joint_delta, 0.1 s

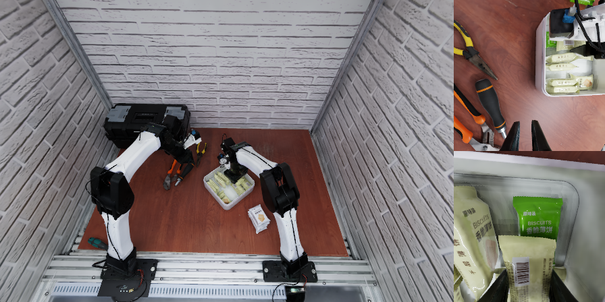R joints 29 124 99 -60 3 -16, 388 -105 38, 9 -1 -100, 69 -72 6, 39. L joints -18 116 109 -67 22 25, 408 104 156, 12 -43 -89, -74 -64 21, 16. Camera -114 -57 900, 61 0 -79, 1 -100 1

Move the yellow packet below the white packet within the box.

R487402380555500506498 L500500500500500500499
